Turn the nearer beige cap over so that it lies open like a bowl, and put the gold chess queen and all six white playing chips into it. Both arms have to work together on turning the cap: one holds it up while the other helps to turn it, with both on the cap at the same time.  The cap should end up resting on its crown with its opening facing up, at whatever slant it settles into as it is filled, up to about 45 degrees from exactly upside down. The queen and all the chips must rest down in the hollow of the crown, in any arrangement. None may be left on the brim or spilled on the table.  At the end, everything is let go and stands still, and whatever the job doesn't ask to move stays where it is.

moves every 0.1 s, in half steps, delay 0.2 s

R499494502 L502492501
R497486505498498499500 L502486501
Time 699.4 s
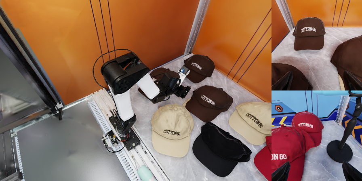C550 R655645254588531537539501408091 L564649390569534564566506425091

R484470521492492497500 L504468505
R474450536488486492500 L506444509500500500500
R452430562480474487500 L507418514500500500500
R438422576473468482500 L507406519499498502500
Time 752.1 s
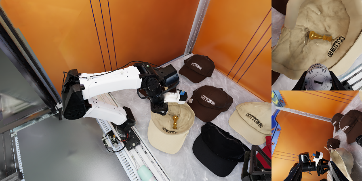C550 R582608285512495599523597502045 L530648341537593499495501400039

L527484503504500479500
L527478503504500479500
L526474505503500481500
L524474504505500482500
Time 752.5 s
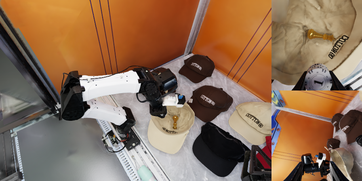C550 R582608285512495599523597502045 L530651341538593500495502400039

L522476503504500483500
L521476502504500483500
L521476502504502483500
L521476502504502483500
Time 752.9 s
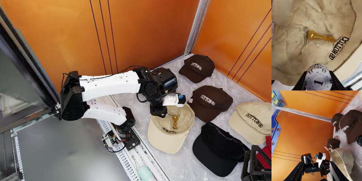C550 R582608285512495599523597502045 L530651341538592500496502400039

L521476502504502483500
L521476502504502483500
L519476500503502485500
L519476500503502485500
L516478501503502485500
L516480501502502487500
L516482501502502487500
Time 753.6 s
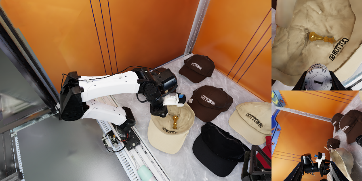C550 R582608285512495599523597502045 L531651341540592501496503400039

L514484500501502488500
L516484498501502488500
L514484497502502489500
L514484497502502489500
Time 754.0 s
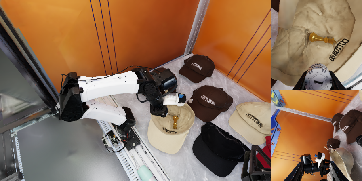C550 R582608285512495599523597502045 L531650341541591501496503400039

L513484499499502490500
L513484502501500491500
L513484502501500491500
L513484499501502491500
L513484502501500491500
L513484502501500491500
L515488503501500488500
L517492504501500488500
L521506504501500488500
L526514505501502488500
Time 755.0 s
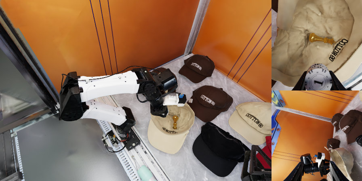C550 R582608285512495599523597502045 L531651341541591501495503400039

L532524507501502488500
L537526510503502485500
L541530510501502484500
L544532513502502482500
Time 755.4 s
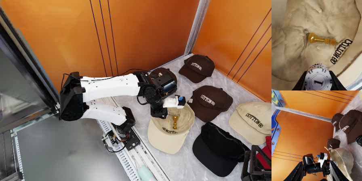C550 R582608285512495599523597502045 L532656342541591501495503400039

L547526512503502481500
L549522513503504481500
L547512512504504479500
L547506512504504479500
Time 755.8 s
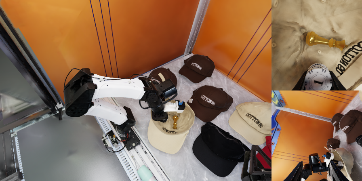C550 R582608285512495599523597502045 L534666342540592501496503400039

L539496509503504481500
L533488508502502482500
L526486505500502486500
L522486503501502488500
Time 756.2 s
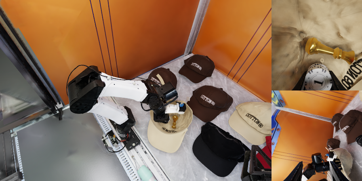C550 R582608285512495599523597502045 L537669344543590502495504400039

L519486500499502490514
L518486502499502490514
L516486501499502490510
L516488501499504490500
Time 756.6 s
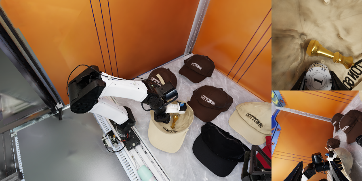C550 R582608285512495599523597502045 L538669344544590502495504400051

L516488501499502490500
L516488501501502491500
L514488500501502491500
L514488500501502491500
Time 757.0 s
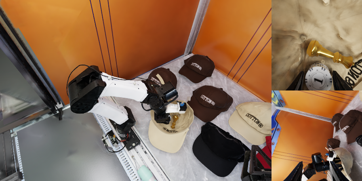C550 R582608285512495599523597502045 L538669344545589502495504400052

L512478501500502493500
L512468501500502493500
L507446497500502493500
L505424496501502491500
L498394499502502489500
L487382501501502491500
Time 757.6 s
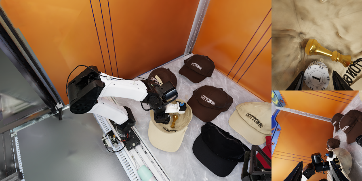C550 R582608285512495599523597502045 L537666344544590502495504400052

L472372506
L461370508
L457378510496506502500
L458388508495508504500
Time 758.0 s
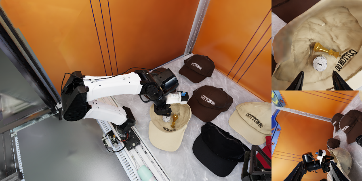C550 R582608285512495599523597502045 L536647347549587505498507400052

L462406506493510503500
L467416502494512501500
L473438497493512500500
L481448492494512498500
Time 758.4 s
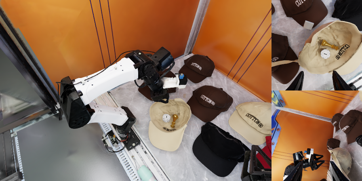C550 R582608285512495599523597502045 L531631351549587506500507400052

L490464486496512495500
L498472484499510494500
L502478487499508494500
L504478491500506493500
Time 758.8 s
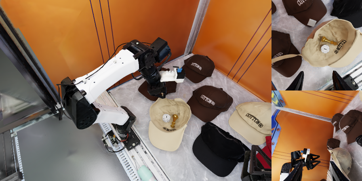C550 R582608285512495599523597502045 L528626352546589503497505400052

L506478494501504491500
L508476496501504491500
L509476494501504491500
L509476494501504491500
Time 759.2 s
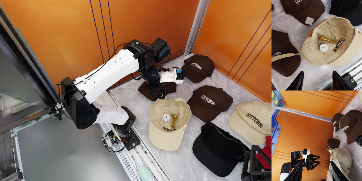C550 R582608285512495599523597502045 L527627351545589502496504400052

L508476496501504491500
L508476496502504489500
L508476496502504489500
L508476496502504489500
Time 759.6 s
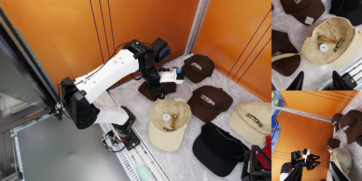C550 R582608285512495599523597502045 L527627351545589502496504400052

L509478497501504491500
L511478495501504491500
L509476494501504491500
L508476496502504489500
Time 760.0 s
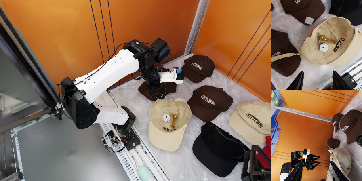C550 R582608285512495599523597502045 L527627351545589502496504400052

L508476496502504489500
L509476497501504491500
L511478495501504491500
L508476496501504491500
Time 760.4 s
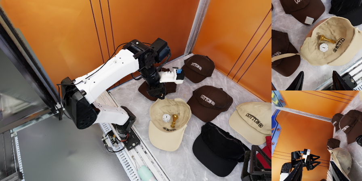C550 R582608285512495599523597502045 L527627351545589502496504400052

L508476496502504489500
L508476496502504489500
L508476496502504489500
L509476497501504491500
L511478495501504491500
L511476495501504491500
L508476496502504489500
L509476497502504489500
L509476497502504489500
L509476497501504491500
L509476497501504491500
L508476496502504489500
L509476494502504489500
L509476494502504489500
L511478495501504491500
done
